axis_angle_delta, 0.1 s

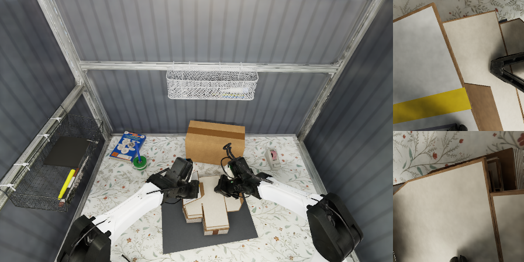R 332 -8 98, 24 58 -78, -11 -78 -61, 0. L 296 85 147, 34 -44 -83, -18 -90 41, 0. Camera -84 62 902, 69 3 -72, 4 -100 0

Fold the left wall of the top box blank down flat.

right position: -0.3 -0.3 -0.7; rotation: -0.76 0.64 0.08 1.4
left position: 1.8 0.2 -1.6; rotation: 0.56 -0.36 0.74 8.5
